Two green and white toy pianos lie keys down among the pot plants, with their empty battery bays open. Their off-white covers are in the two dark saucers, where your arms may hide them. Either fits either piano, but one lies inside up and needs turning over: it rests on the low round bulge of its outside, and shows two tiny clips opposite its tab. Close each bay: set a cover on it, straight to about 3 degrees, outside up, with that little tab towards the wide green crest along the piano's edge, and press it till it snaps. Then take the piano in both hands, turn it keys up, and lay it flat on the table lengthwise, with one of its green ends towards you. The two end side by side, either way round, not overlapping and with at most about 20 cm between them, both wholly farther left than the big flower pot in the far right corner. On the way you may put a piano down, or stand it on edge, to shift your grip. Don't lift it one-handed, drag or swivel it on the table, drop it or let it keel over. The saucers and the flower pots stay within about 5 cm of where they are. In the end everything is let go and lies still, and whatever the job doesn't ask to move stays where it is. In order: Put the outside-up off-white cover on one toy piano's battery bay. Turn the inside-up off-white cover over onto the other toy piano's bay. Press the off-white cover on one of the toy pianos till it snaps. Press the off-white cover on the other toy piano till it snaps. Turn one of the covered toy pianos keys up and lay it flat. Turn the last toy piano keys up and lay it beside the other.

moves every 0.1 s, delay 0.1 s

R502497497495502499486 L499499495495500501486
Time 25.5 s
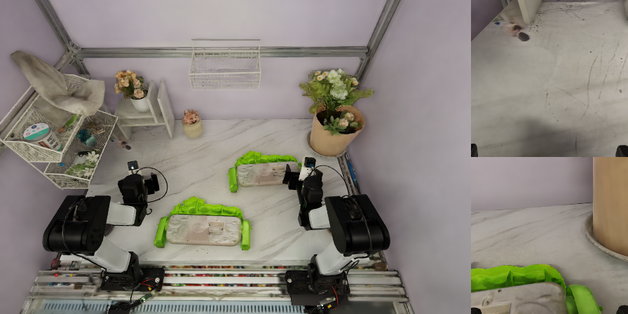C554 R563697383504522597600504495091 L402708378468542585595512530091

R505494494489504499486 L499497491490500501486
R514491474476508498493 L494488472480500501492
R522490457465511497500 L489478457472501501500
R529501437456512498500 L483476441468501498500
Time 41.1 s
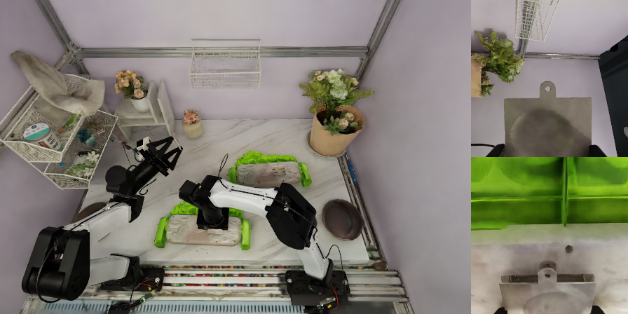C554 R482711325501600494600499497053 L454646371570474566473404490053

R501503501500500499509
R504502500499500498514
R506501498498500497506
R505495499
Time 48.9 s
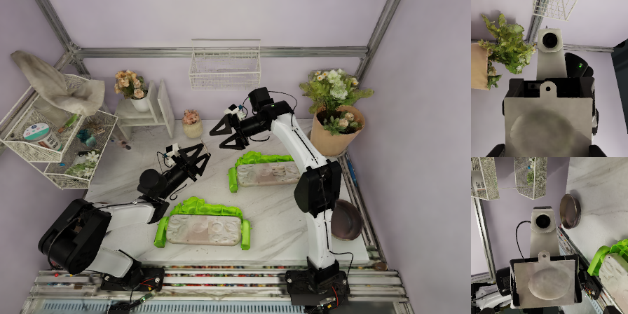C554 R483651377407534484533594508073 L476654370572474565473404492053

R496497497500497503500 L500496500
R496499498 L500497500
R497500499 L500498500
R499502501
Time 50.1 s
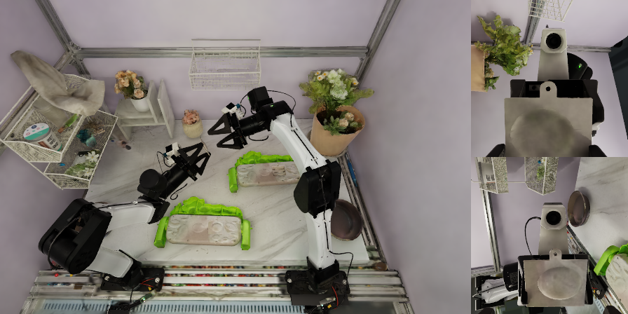C554 R482649376407530481529595510073 L476653370571473565473404490053

R500504501
R501502500
R501502500
hold
R494504500500501501500
R488507499
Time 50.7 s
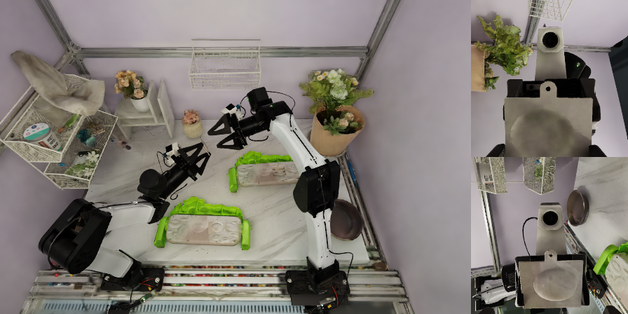C554 R482650377407530481529595509073 L476653370571473565473404490053

R482508497500501503500
R480499496503501504500
R483490496505501504500
R487481498507501504500
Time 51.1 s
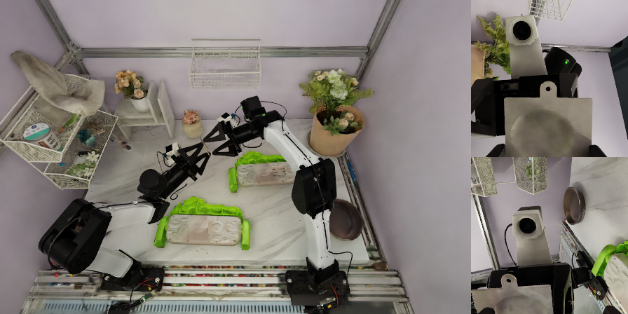C554 R477659376407530479530595503073 L476653370570473566473404490053

R488480496507501503500
R488483494506501503500
R490484493505501502495 L502500498
R492485492505500502495 L502500498
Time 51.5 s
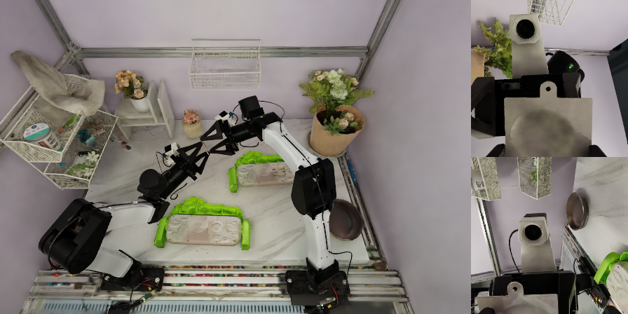C554 R475658377406528481527596505071 L475653371569473567472404490053

R493486492504500501500 L503500498
R493487491504500501500 L503500498
R493487491504500501500 L503500498
R493487491504500501500 L503500498
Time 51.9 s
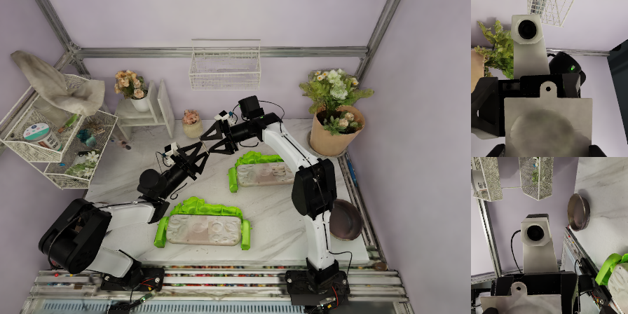C554 R475657377406528481528596505068 L475653371569473567472404490053

R494488492504499501500 L503500498
R494490492503498502500 L503502498
R494494493502497502500 L503505498499502502490
R495495493501497502500 L503507499498502502490
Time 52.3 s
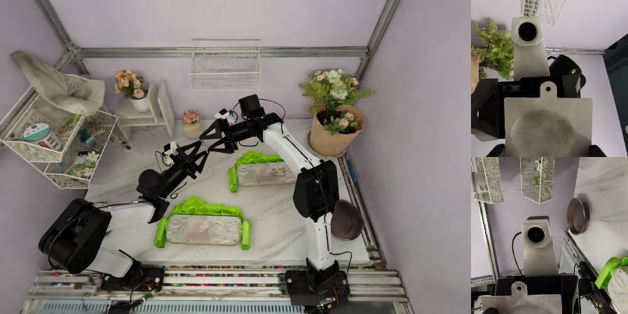C554 R474655377406529484528596508068 L475651371569470566471405487053

R496496493500497501500 L504507499498502502490
R496497493500497501492 L504508499497502502490
R496497493500497501492 L504507499497502502490
R496498493500497501473 L504507499498502502490
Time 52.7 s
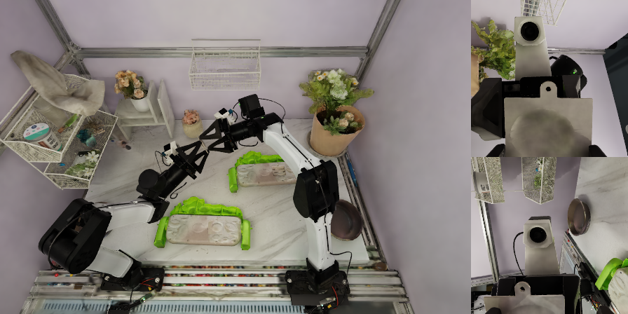C554 R474655377405529484528596508060 L475652371569471566471405487053

R496499494500497501477 L503506499498501502490
R496500493499497501489 L502503499
R496504494497498500500
R497503494497498500500
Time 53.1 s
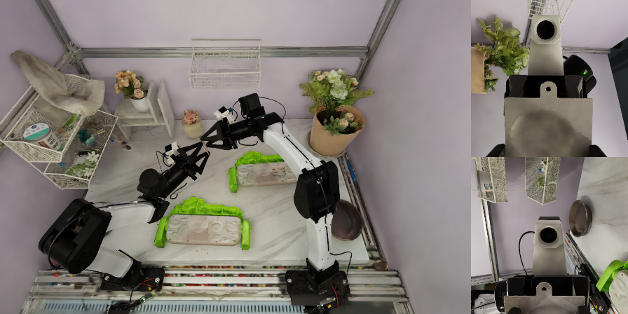C554 R474653377405528485527596510037 L476653371570473566473404490053

R497504494497498500500
R497504494498498500500
R497504494498497500500
R497503494498497500500
R497503494498497500500
R497503494498497500500
R497503494498498500500
R497503494498498500500
R497503494498497500500
R497504494497497500500
R497504494497497500500
R497503494498498500500
R497503494498498500500
R497503494498497500500
R497503494497497500532
R497503494498498500532
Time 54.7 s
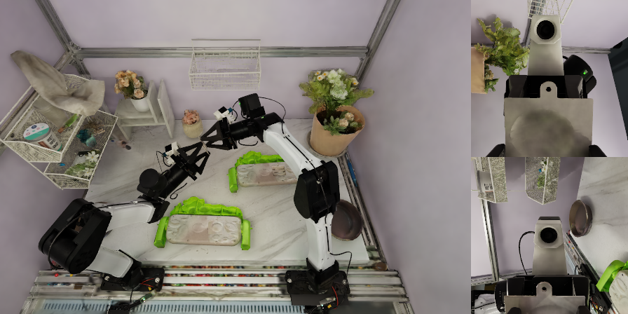C554 R474654377405529485527596509053 L475652371570471566472405488053

R496502494498497501516 L502505500
R496501495499497501500 L504511501496501502490
R496501495499497501500 L504511501496501502490
R496501495499497501500 L504511501496501502490
R496501495499497501500 L503511501496501502490
R496501495499497501500 L504511501496501502490
R494501494499497501500 L504511501496501502490
R492501493499497501500 L504511501496501502490
R491501491499497501500 L504511501496501502490
R489502490499497501500 L503511501496501503490
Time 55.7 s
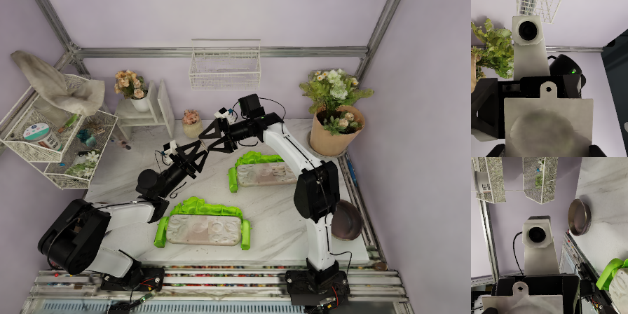C554 R474654377405529485528596509069 L475650370569469565471405486053

R489502490499497501500 L504511500496501503490
R490502490499497501500 L504512500496501503490
R491502490499497500491 L505512500496502503490
R491502489499497500491 L505512500496502503490
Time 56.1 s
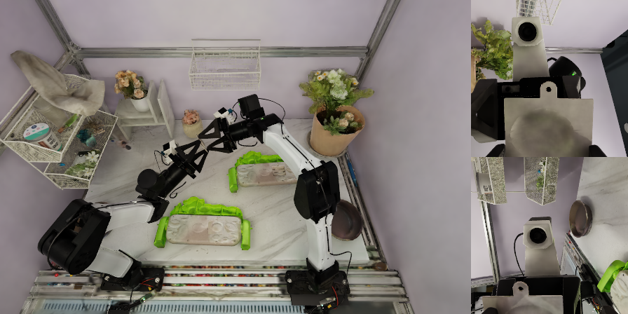C554 R473654377405528485527596509065 L474650371569469566471405486053

R491503489499497500500 L505511499496502502490
R492504489498496500500 L505510499497502502490
R492504489498496500500 L505509499497502502490
R492504489498496500500 L505509499497502502490
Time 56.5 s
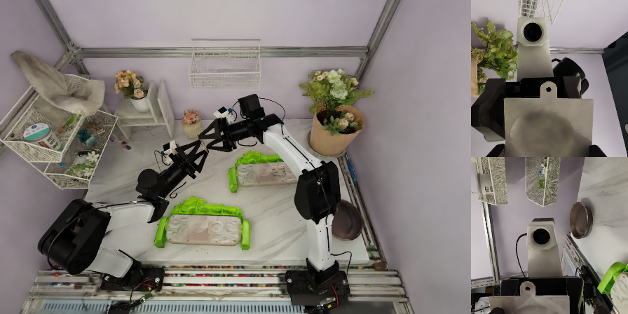C554 R473653377405528486527596509060 L475651371569470566471405486053

R492504489498496500477 L505510499497502502490
R492504489498496500477 L505509499497502502490
R492506489497496499489 L504506498
R492508488496496499500 L503504498
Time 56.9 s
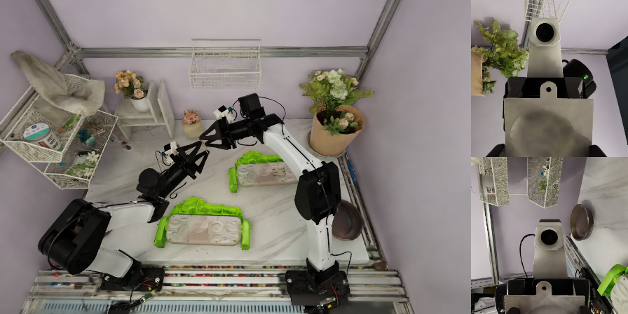C554 R473652377405528487526596511039 L475652371570472566472405488053

R492507488496495499500 L503504498
R492508488496495499500 L503504498
R492507488496495499500 L503504498
R492507488496495499500 L503504498
R492507488496496499500 L503504498
R492507488496495499500 L503504498
R492507488496495499500 L503504498
R492507488496495499500 L503504498
R492507488496495499500 L503504498
R492507488496495499500 L503504498
R492507488496495499500 L503504498
R492507488496495499500 L503504498
R492507488496495499500 L503503498
R492507488496495499500 L503504498
R492507488496495499500 L503504498
R497504492496495499500 L503504498
R502501496496495499500 L503504498
R505499497496495500539 L503504498
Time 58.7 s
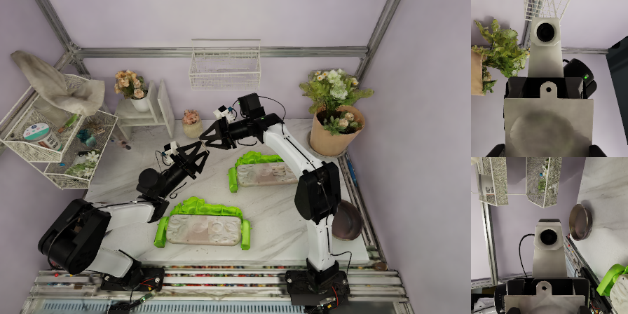C554 R473651377405529487527595512038 L475651371570471565472405487053

R508501499495496500539 L503507500
R509506501494497500519 L501505501
R510511503493498500500
R508511504493498500500 L497500502
